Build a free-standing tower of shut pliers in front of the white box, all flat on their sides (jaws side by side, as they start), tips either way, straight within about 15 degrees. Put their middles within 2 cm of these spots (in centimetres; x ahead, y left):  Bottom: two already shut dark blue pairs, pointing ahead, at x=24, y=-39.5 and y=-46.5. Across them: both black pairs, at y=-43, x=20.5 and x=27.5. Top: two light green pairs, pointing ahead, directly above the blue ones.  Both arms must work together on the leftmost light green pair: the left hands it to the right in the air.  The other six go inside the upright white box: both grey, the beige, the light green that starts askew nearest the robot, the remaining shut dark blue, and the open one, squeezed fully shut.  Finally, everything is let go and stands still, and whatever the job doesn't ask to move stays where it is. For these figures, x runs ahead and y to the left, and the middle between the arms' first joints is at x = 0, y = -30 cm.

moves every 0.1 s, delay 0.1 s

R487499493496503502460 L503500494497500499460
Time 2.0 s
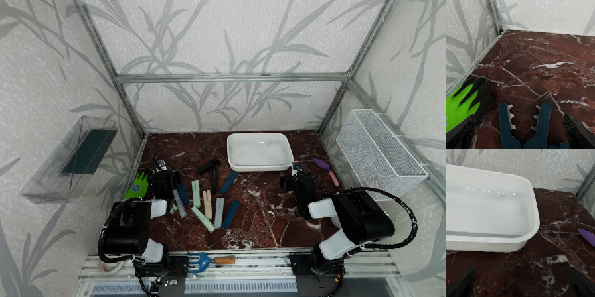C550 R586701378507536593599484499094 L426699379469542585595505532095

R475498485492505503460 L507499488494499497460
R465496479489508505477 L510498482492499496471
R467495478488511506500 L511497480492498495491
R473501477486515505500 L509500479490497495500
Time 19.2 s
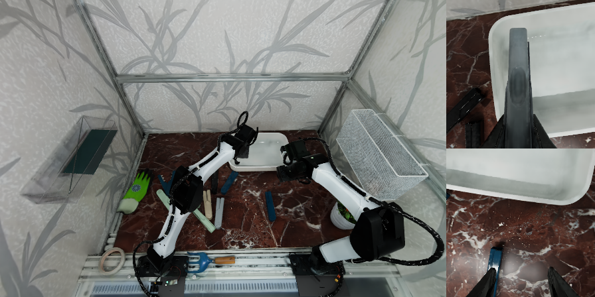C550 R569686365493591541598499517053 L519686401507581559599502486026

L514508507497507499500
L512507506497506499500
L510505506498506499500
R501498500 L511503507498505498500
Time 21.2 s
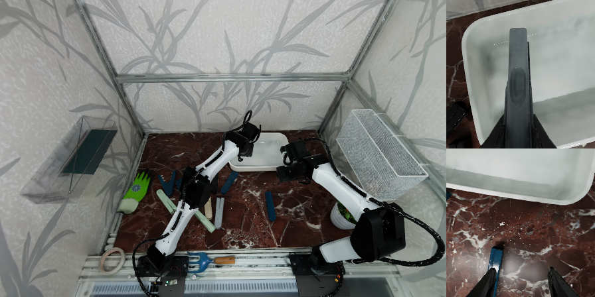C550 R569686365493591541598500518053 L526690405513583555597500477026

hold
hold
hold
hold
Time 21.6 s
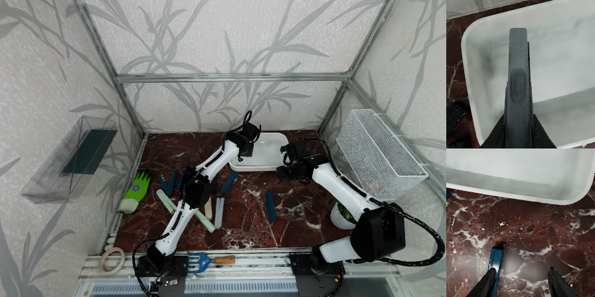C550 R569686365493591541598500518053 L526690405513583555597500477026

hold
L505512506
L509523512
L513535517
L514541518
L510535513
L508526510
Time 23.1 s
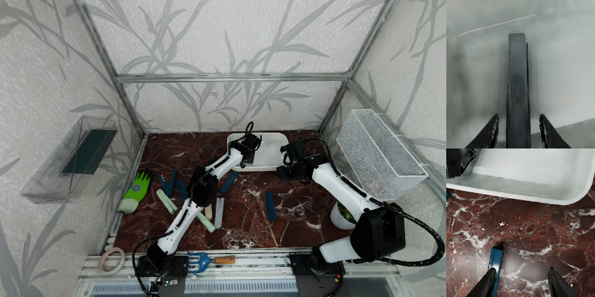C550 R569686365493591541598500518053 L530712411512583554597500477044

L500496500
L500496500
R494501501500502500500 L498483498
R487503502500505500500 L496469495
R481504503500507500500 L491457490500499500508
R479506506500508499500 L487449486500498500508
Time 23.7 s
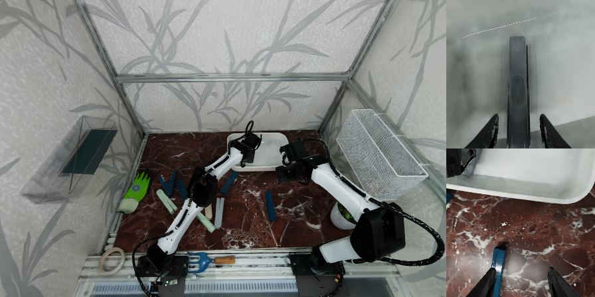C550 R567686364493591541599501516053 L530710411512584554597500477047

R481507509500509499500 L484442484500498500505
R481507510500510499500 L477444481499496499500
R479506510501511499500 L469453477497494499500
R477506510501512499500 L462462474495493500500
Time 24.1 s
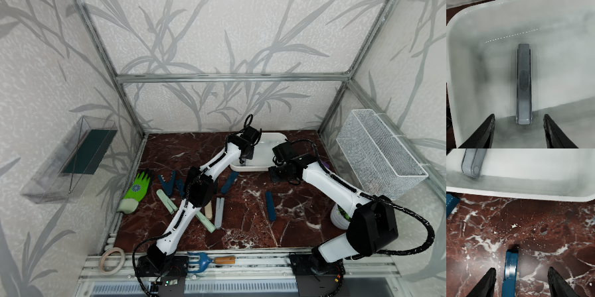C550 R559688365495592540600501510053 L526696407512584554598500479053

R485505509501510498500 L470476480495494500500
R486505509501510498500 L470484480495493500500
R485506508501511498500 L467491476493493500500
R479507508501511498500 L460492470492491500500
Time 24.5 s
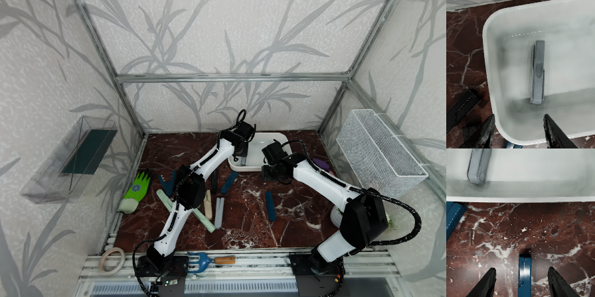C550 R553689366498591540600502501053 L517689402508585551599499485053

R485508505500509497500 L470487479495493498500
R487509505500509497500 L470485479496493497500
R487508505500510497500 L469489477495492497500
R481509506500511497500 L462495471492491497500
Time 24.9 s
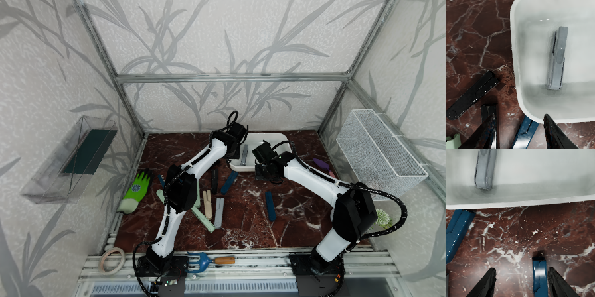C550 R546691368500591541600502494053 L506687396503588547600500493053

R486508505500509496500 L471495479494493497500
R487509504500509496500 L470494478494493497500
R487510504499510496500 L469496475493493498500
R482510505499511496500 L463498469492492498500
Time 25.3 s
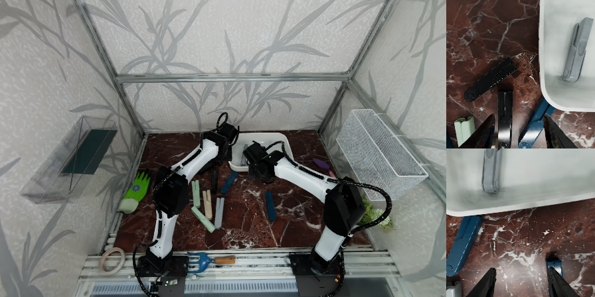C550 R540692369503591541599503486053 L496687391501590543600498502053

R487510503499509496500 L471496475494493498500
R489511502499509495500 L470496474494493498500
R489511502499510495500 L469497473493492498500
R483512504500510495500 L462500468491491498500
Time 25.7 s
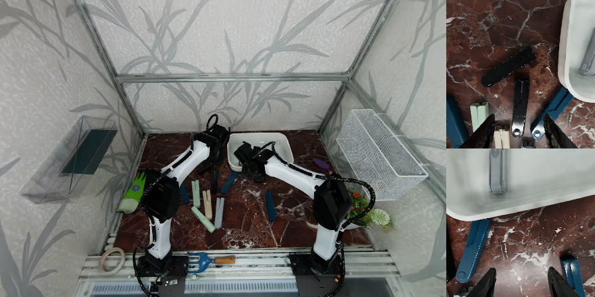C550 R533693371506591540598503479053 L486686385498592538599498510053

R488512502500508495500 L470499474492493498500
R489513501499509494500 L470499473492493498500
R489512502499510494500 L470501470492493498500
R484512504500510495500 L464503464490492498500
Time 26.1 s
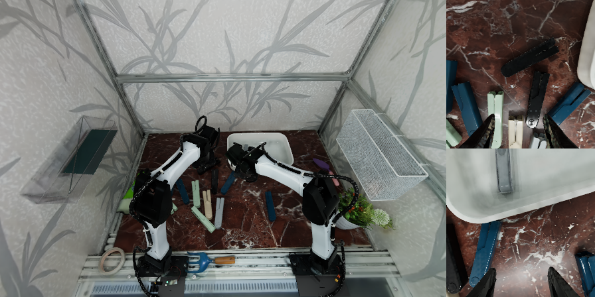C550 R526695372509592539596503471053 L476686380496594534598498519053

R490513501499508494500 L471501471492494498500
R491514499499508494500 L472503472492494498500
R490515501499509493500 L471508470492494498500
R486516502499510494500 L465512465490492498500
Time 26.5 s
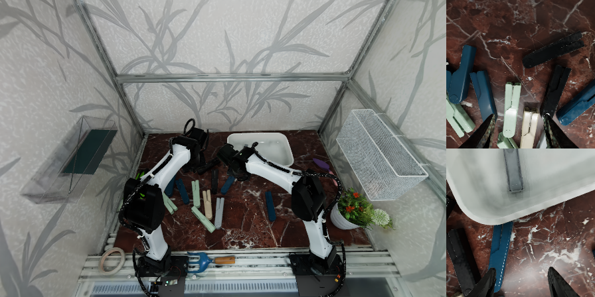C550 R520696373511591539593504464053 L466686375494596528596498527053

R491515500499507493500 L472508472492494498500
R493517498499508493500 L477513475493495498500
R493518499499508492500 L480522475493496498500
R489519501499509493500 L478528473492496498500
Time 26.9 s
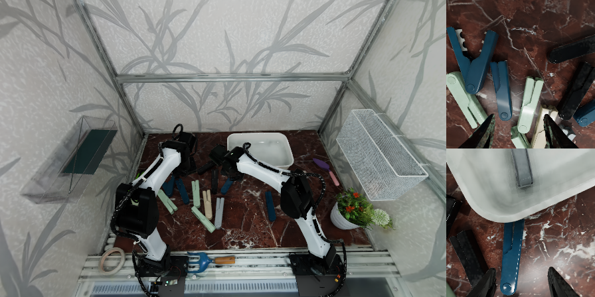C550 R513698375513592538590505457053 L455690368493597522593499536053

R494519499499507493500 L482521480495497498500
R501520496498506492500 L490518488498499498500
R505519496498504492500 L498517492
R504518499499504492500 L499518493
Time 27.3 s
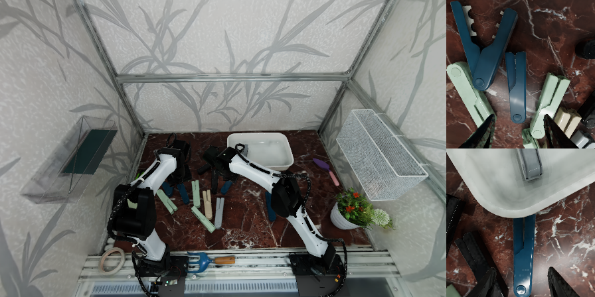C550 R508702375515592536587505451053 L449698364492598516591501541053

R503519498499502492500 L499517493
R503519498499502492500 L499513495
R504517497499501492500 L500511494499501498500
R504516498500501493500 L500511493
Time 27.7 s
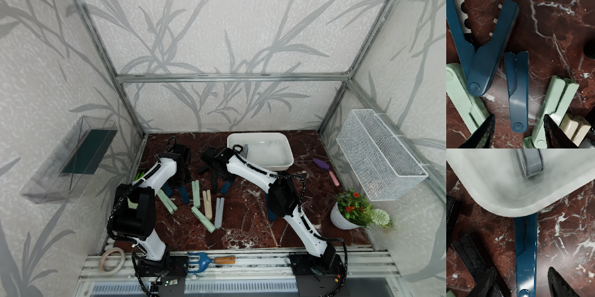C550 R507704376517592535586504449053 L449703363492598517591501541053

R505515498500501493500 L499512492497501499500
R505515499500501493500 L499513491497501499500
R504517499500501493500 L499514491497501499500
R504516499500500493500 L499512491496501499500
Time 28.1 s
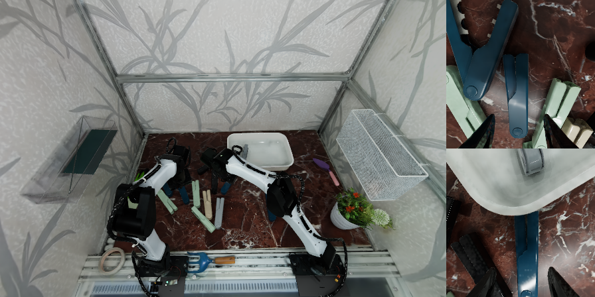C550 R507705376517592535585504448053 L449705363492598518591500541053

R504514499500500493500 L499509491496501499500
R504512499500500493500 L500507492496501499500
R505511499500500493500 L500507491496501499500
R506512498500500493500 L500508490496501499500
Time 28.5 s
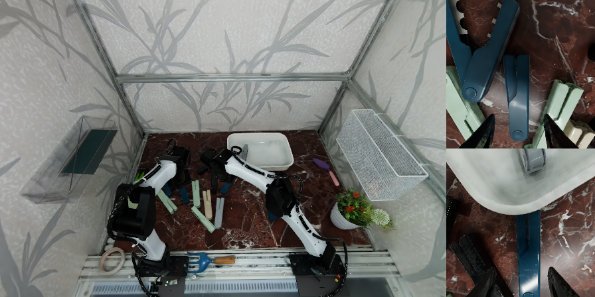C550 R506706376517592535585505447053 L448706364492598518591499541053

R507512498499500492500 L500508490496501499500
R506511498499499493500 L500507491496501499500
R505508498499499495500 L500504494497501499500
R504502499 L500502496
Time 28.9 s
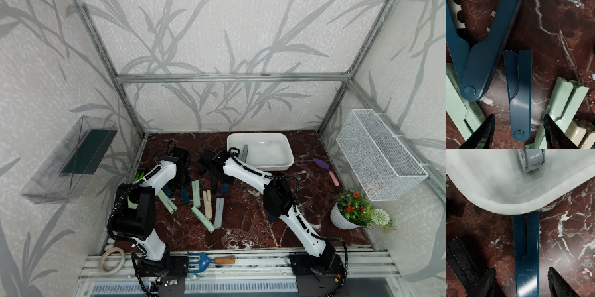C550 R507709375522591535585500447053 L448707362493598516591499541053

R503499500 L500502496
R502499499 L500502497
L500502497
L500501498
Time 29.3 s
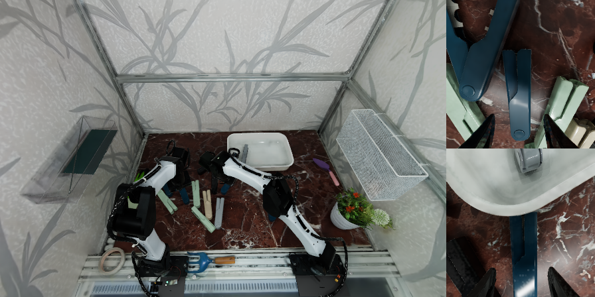C550 R508709375523591535585498447053 L449707362494599516591499540053

hold
R500497500
R499497500
R499497500
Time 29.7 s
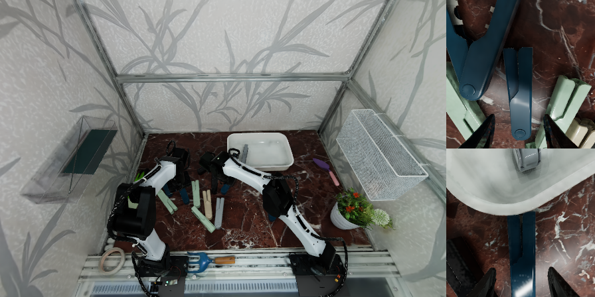C550 R508710375524591535585498448053 L448708361494599515591499540053

R499497501
R499497501
R500505501501499501500 L500511501
R501513501501498501500 L500522500500499500500
R500518501 L500530500
R496516505502499504500 L501529504502498500500
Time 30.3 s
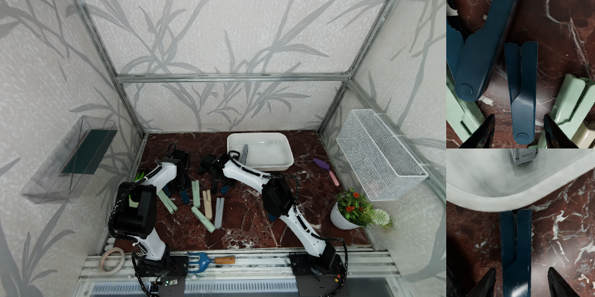C550 R510714374526591533586494449053 L448712359493599512591501540053

R493510508504499505500 L502522509505498500500
R492508508504500505500 L502516511506497500500
R493502507503500505500 L502508511506497500500
R494499506503500504500 L501503510505497500500
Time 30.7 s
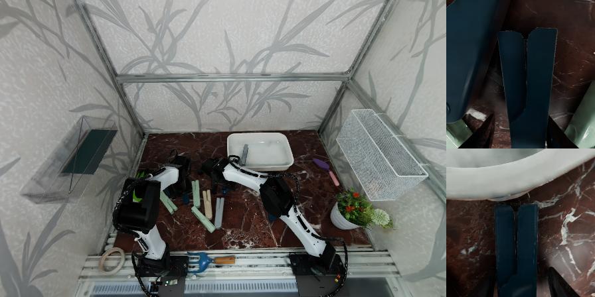C550 R510720374525591534586495450053 L448720358493599511591502541053

R496498504502500503495 L500500509504498500495
R497498504501500503495 L500500509504498500495
R498498503501500502494 L500500508504498500494
R499498502500501502494 L500500506503498501494
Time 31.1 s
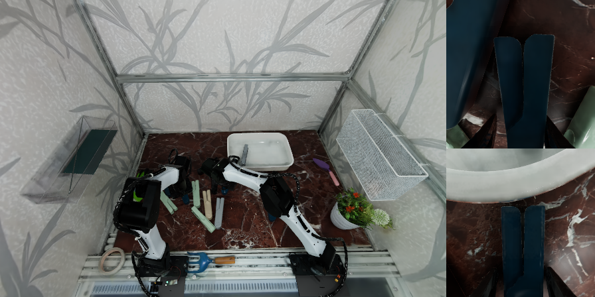C550 R509720375523591535587497450047 L448721360494599513591500542047

R499498501500501502494 L499500504502499501494
R499498501500500502494 L499500502501499501494
R498498500500500502494 L499500500500500501494
R499498500500500501494 L500500499500500501494
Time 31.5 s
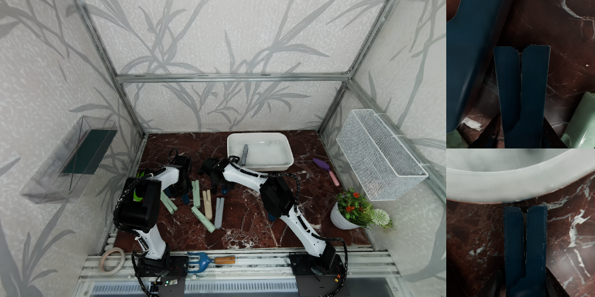C550 R508720375523591536587498450040 L448721361493599515590500543039

R499498500500500501494 L500500499500500500494
R499498500500500501494 L500500499500500500494
R499498500500500501494 L500500499500500500494
R499498501500500500494 L500500498499500500494
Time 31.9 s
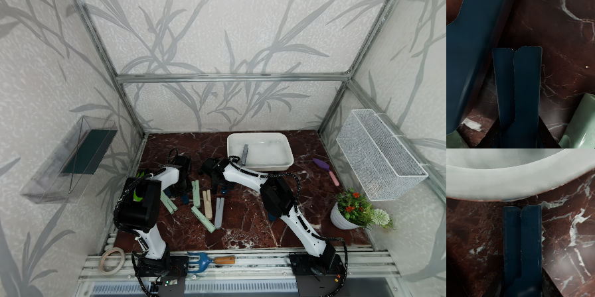C550 R508720375522591535587498450031 L448721361493599515590500543031

R500499501500500500494 L500500498499500500494
R500498501500500500495 L500500498499500500495
R500499501500500500495 L500500499499500500495
R498498496500500500507 L500500499500500500507
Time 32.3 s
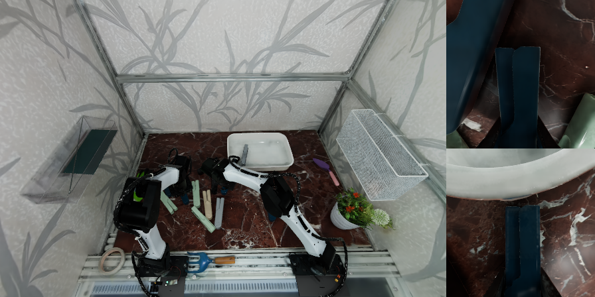C550 R508720375522591535587498450030 L448721361493599515590500543031

R497497490
R497497486
R497496483
R496498486
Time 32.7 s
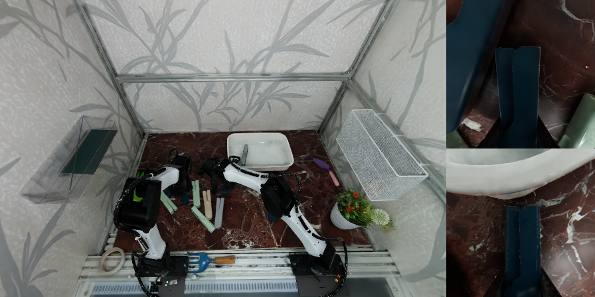C550 R508719373522591535587498451030 L448721361493599515590500543031

R497500490
R503488490 L500486499
R508474488 L500472499
R512452484 L504452499
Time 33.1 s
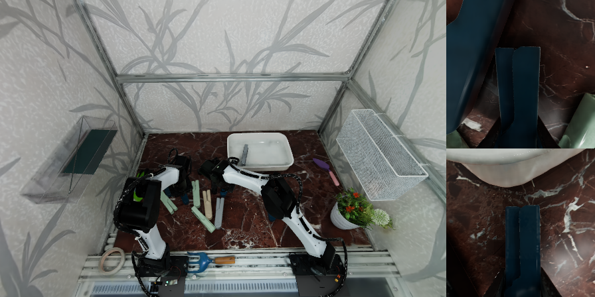C550 R508717371521591535587498451030 L448720361493599514590500543031

R515438481 L509434503502501500500
R517441482 L522438504504503499500
R519449485 L530453497502505499500
R519458489499500498500 L535469489499505500500
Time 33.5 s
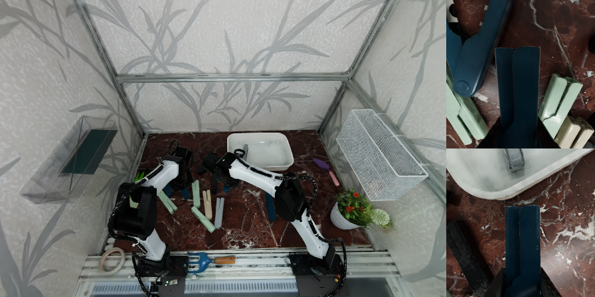C550 R512696367519591537587502451030 L454704361494598516592499540031

R516474491498500497500 L525480490
R521478499499497497500 L526481495501502500500
R528479507499495497500 L530483497502502500500
R535477513499493498500 L536483497503503499500
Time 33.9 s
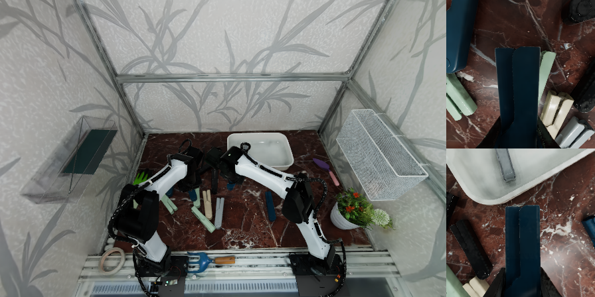C550 R516688365519591537588501452030 L462702357493599513594502535031

R529483511499494498500 L531485500503502499500
R527490513499492498500 L530490500503501499500
R526497516499490498500 L532492500502502499500
R530500520498489498500 L537493499502503500500
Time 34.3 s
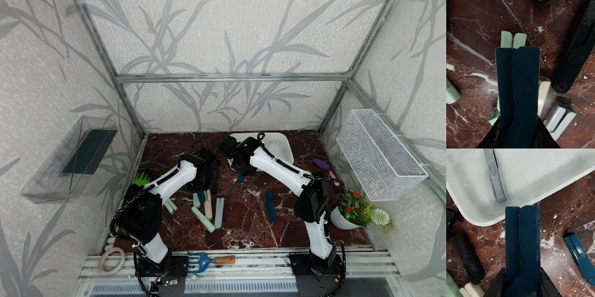C550 R527681370518591538589501455030 L473699354494599514595501530031

R523499520500491499500 L532492500502503499500
R522498523501490500500 L532492500502502499500
R522500524501489500500 L533492500502502499500
R525502526500487500500 L539492499502503499500
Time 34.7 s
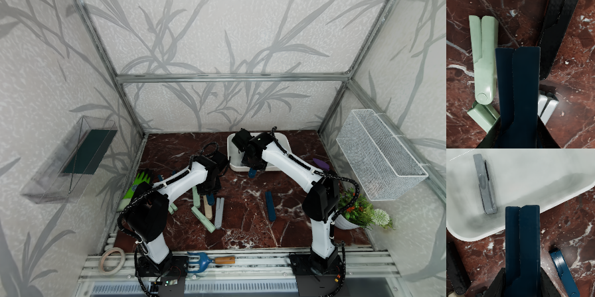C550 R538679376517591537592498461030 L484699351495599514597501525031

R520502523501490500500 L533493499502503499500
R521502524501489500500 L532493499502502499500
R521501525501488501500 L533493499502502499500
R524501528501487501500 L539493499502503499500
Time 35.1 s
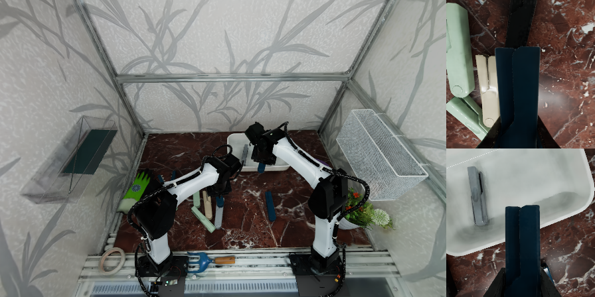C550 R549679383514592538595498470030 L496699349496599515598501519031

R519501524501490501500 L533493498501503499500
R520501524501489501500 L532493498501503499500
R520501526501488501500 L533493497501503500500
R523501530502487502500 L539494496501504500500
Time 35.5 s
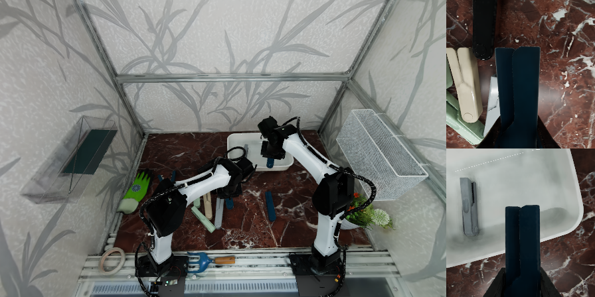C550 R558679389512592538597498476030 L506699347497599515599501515031

R518500528502489502500 L533495496501503499500
R517502531503489501500 L531497496501503500500
R516506534502488501500 L531497496501503500500
R519513538501487501500 L539498497501504500500
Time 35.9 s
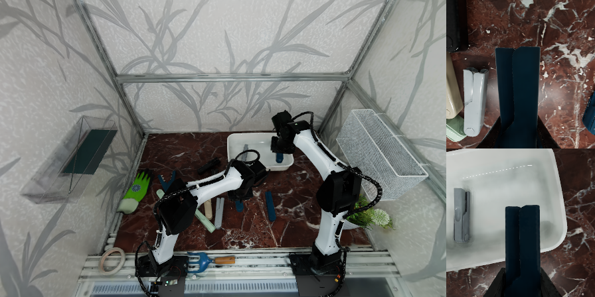C550 R568677395508591540599499483030 L517700344498599516600501509031

R515517533500490501500 L532499496501503499500
R514524535499490501500 L530504495500503500500
R510527537500490501500 L529508496500503500500
R508529541500490501500 L534511498501504499500
